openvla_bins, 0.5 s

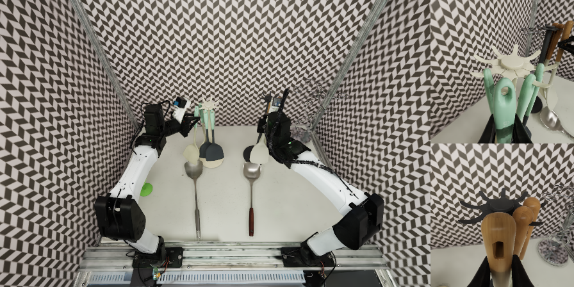R 224 -118 761, 12 -64 76, 99 9 -8, 19. L -81 -108 759, 75 -39 54, 65 59 -47, 18. Camera 883, -2 -63 -78

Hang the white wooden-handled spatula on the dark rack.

132 121 139 137 140 138 0 130 129 129 126 139 149 0
